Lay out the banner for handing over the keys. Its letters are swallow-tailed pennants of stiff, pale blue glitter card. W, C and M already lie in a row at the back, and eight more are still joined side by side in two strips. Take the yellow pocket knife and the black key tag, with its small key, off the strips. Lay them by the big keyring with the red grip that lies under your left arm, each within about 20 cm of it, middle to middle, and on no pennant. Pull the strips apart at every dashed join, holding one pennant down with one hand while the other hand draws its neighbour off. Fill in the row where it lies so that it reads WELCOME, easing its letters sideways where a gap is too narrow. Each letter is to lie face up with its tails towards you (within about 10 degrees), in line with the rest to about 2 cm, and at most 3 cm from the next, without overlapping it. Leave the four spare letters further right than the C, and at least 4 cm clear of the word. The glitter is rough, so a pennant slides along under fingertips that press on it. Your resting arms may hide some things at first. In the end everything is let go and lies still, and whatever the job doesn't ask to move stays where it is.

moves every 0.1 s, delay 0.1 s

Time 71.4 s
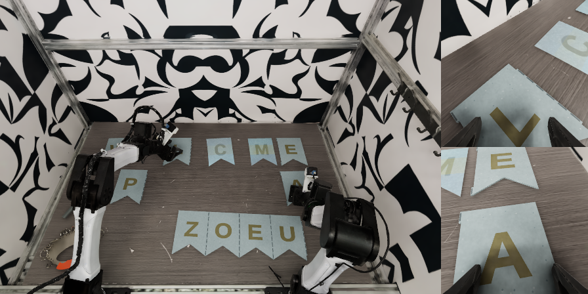C551 R587719378507562578599501490077 L457715426556562555570500429076

R500496503 L499502501
R501497502 L499502501
R501497502
R501498501
R501498501
R501498501
R501498501
hold
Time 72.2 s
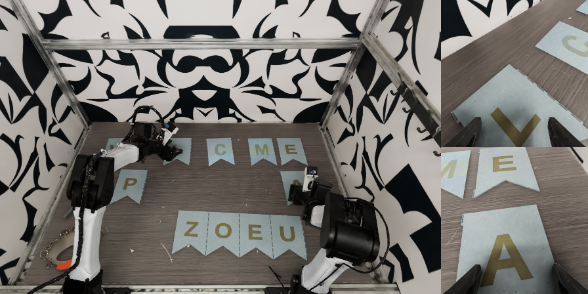C551 R587719379507561579600501490077 L457715427556561555570500429076

L500502500
L500502499
L500503499
L500502499
L500503499
R501492497497502499500 L507492494
R501482495495502499500 L513481489
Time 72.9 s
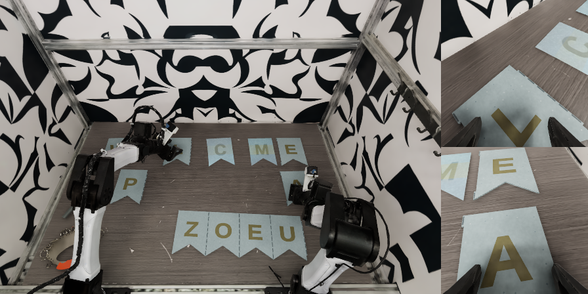C551 R587718379507561579599501490077 L457715427556561556570500429076

R499479505498503499500 L525473478
R496486513501503499500 L538467466499501500500
R493509512499502500500 L550471451
R492523508498502501500 L556480443499501499500
R496537500495502502500 L554490438
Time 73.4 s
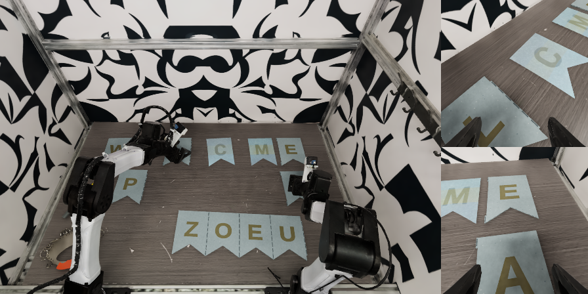C551 R585710385508556582600499491077 L472706413558562553567501426076

R498543494493501503500 L550494439500498499500
R499541487490501504500 L543493441501497499500
R497539481488501505500 L539491442502497499500
R500539474486503505500 L535490442503496498500
R505545466482505505500 L532492441503496498500
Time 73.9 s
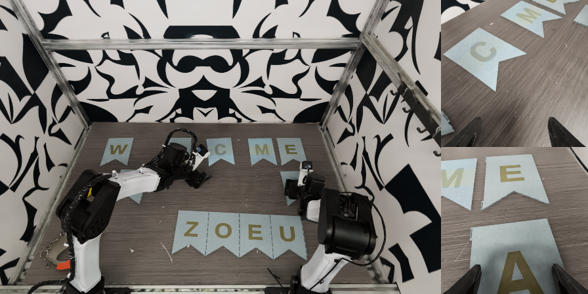C551 R584718384507560579600500491077 L493707385560564549564500423076

R507544466482504504500 L527494439503496498500
R508537470484502503500 L524495439502496498500
R511536469485501503500 L519495439502495498500
R514535468485500504500 L516494440502495498500
R520536464485501505500 L510495444502495498500
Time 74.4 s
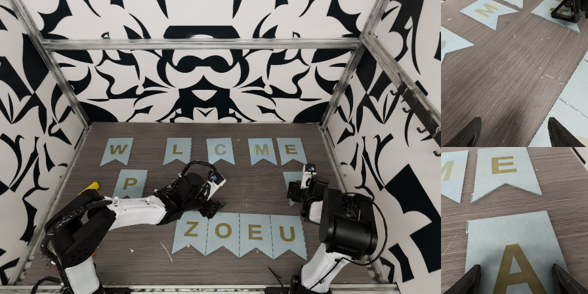C551 R589720382508562578599500489077 L506707356561563547561501421076

R522537461485500506500 L506495449502495498500
R520537456485500507500 L500502460502494498500
R516537453485500508500 L497509468501494499500
R508537451485500508500 L495518479501494499500
R502537450485501509500 L494523487501494499500
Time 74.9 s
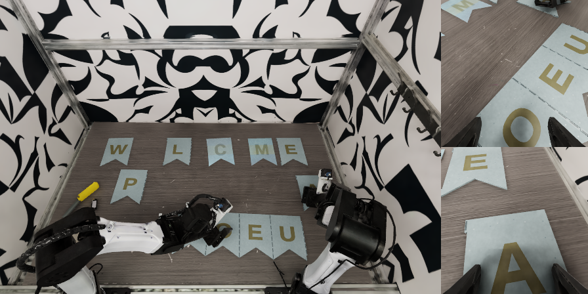C551 R602720375510562578599501487077 L509709337562563548560501420076

R496536454485501509500 L495517495501495499500
R494536459485502509500 L495514500501496500500
R491524477491499506500 L496509501500496500500
R490511492497497503500 L495508500
R492505497500497502500 L494510499500498502500
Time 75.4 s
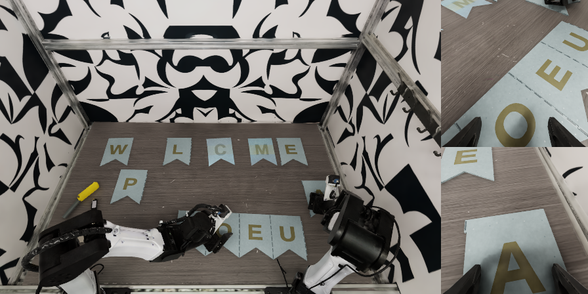C551 R605720371511561578599500486077 L510711336562560550563500422076

R495499500502498501500 L494511499500498503500
R496489500 L495510499
R495480499499499501500 L497507499
R491473505498498502500 L498503499
R487473512497496503500 L499501500
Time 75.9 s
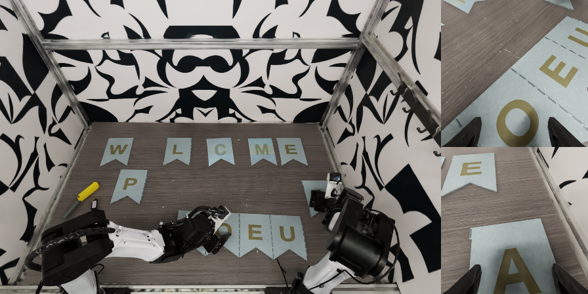C551 R606711373511556582599498487077 L508713336560561551564502423076

R474481526494493504500
R464488535492491505500
R450499548491488505500
R443511555490487505500
R435525555489487505500
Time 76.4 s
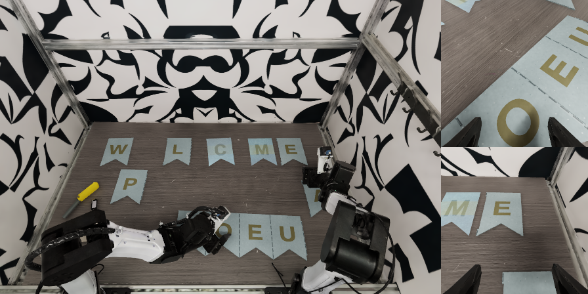C551 R590696394496553585600497506077 L508713336560561552564502423076

R429528553489488504500
R423522549491488502500
R419517549492488501500
R414517543492488501500
R410520538492488500500
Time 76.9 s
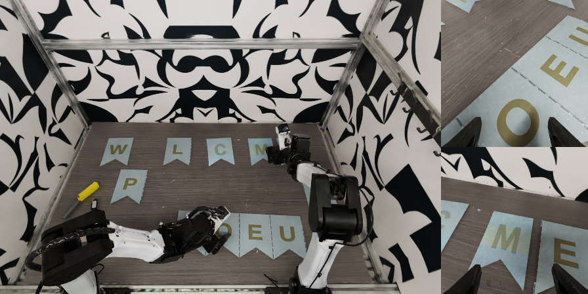C551 R554697418475555580595498531077 L508713336560561552564502423076

R407528529491488500500
R405533523490489499500
R418542514490491498500
R431547508490493498500
R456551502491497498500
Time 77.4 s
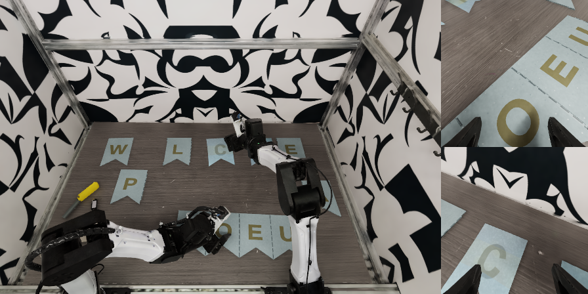C551 R512700429458555572586499551077 L508713336560561552564502423076

R473552501492499498500
R492542499493502498500
R500528501495502498500
R503516502497503499500
R502513502497502499500
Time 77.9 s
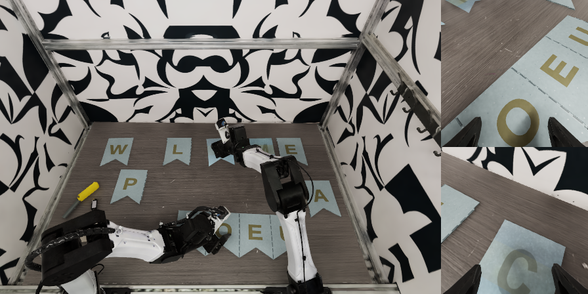C551 R505710429457559568585500553077 L508713336560561552564502423076

R503514501497502499500
R503515501497502499500
R503517499496502499500
R502515499497501499500
R502509499
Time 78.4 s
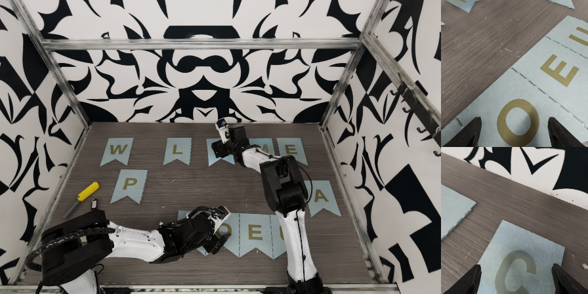C551 R505713429458560568585500552077 L508713336560561552564502423076

R501502499
hold
hold
R501502500 L502505501500500497500
R501506502501500501500 L504510503501501495500
R502516500499500501500 L501522500500501498500
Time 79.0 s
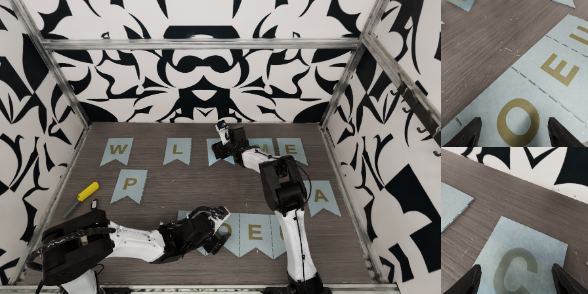C551 R505714429459561568586500552077 L509715336560562551564502423076

R502527498498500500500 L497530497499501500500
R505535493495500498500 L492528495497501503500
R508538488493500496500 L488526492496501505500
R502540479490498496500 L470539491493498513500
R496547470487496495500 L454552492490496520500
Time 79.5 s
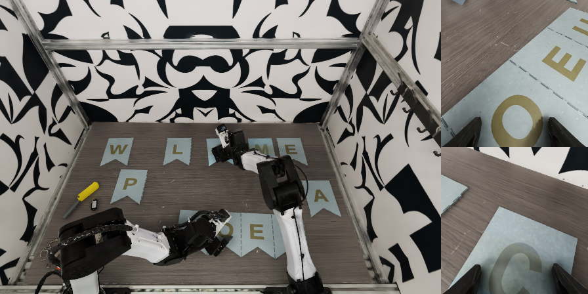C551 R505720429459562567586501552077 L510720336562560551564500423076

R494548470486498495500 L453552494491497520500
R494549471485500495500 L453551496491498521500
R489550470485501495500 L451551500491498521500
R484550470484502495500 L449551502490499521500
R476551469484502494500 L446551508489499520500
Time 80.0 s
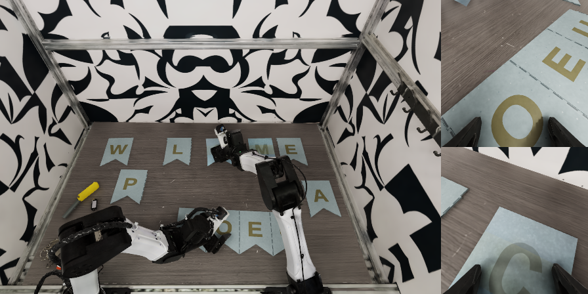C551 R503720429461562568587500549077 L508720340562559552564500423076

R471551469484501494500 L445551511489499519500
R472551469484500494500 L444551513488498519500
R476551469485500493500 L445551511487498519500
R484551470485500493500 L446552510486499519500
R489551471485499494500 L446554509485499519500
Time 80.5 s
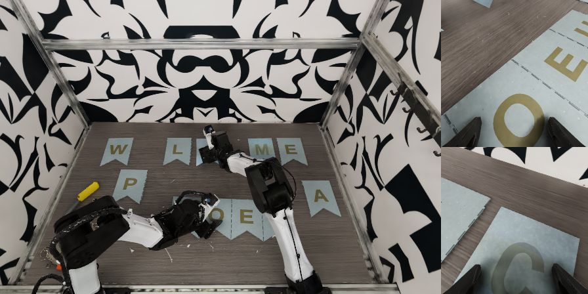C551 R491720427463562569588500547077 L499720353561559553566500425076

R499537483489501496500 L446553509484498518500
R507523495494503497500 L447553508484498517500
R505511500497502499500 L448553507484497517500
R500499504501501501500 L449552507483497516500
R499488502 L450552506483497515500
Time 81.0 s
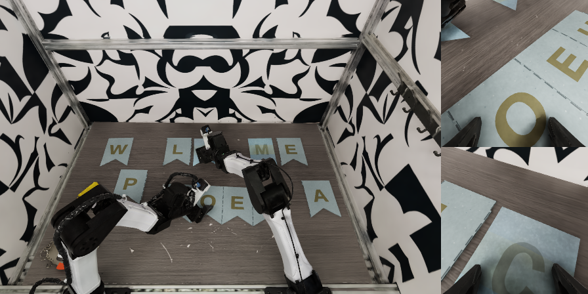C551 R489719428463561570589501546077 L490720367560559554567500426076

R500476500501499499500 L451552506483497515500
R503467494 L454551502483496514500
R505457487 L457551498483496514500
R512447474501499500500 L461550492483496514500
R517441462502498500500 L464550489483496514500
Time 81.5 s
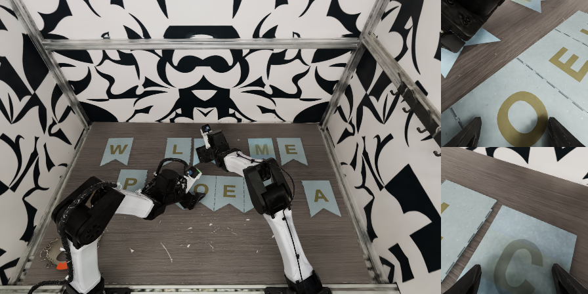C551 R491715425464564568589501546077 L483720378559559556569500427076

R523453447501497500500 L479538486487499509500
R527469437501497499500 L494526484491503505500
R531484431500496499500 L497516489495503503500
R530489432501496499500 L500506497499502501500
R526489439503495501500 L500504495499501502500
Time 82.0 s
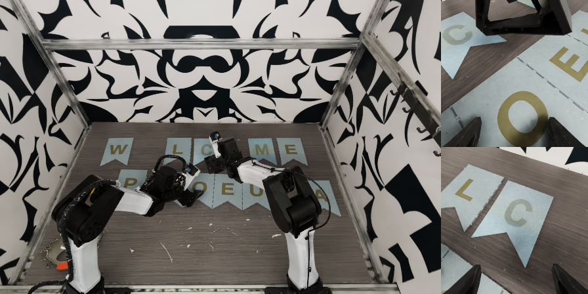C551 R504708399466569564588501547077 L482720379558559555569500427076

R523490445505495502500 L500502493498501502500
R518496455506495502500 L500502494498501502500
R515503463505496502500 L498502495498500502500
R509512475505496502500 L498502495498500502500
R506517483505497502500 L498502495498500502500
